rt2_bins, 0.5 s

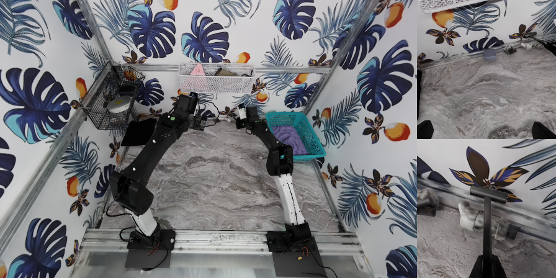R 681 -127 67, 73 31 -60, 36 -93 -5, 9. L 451 142 313, 77 -8 -63, -20 -97 -12, 93. Camera -125 63 881, 63 0 -78, 1 -100 1

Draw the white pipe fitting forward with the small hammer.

0 128 128 129 128 128 128 255 128 128 128 128 128 128 1
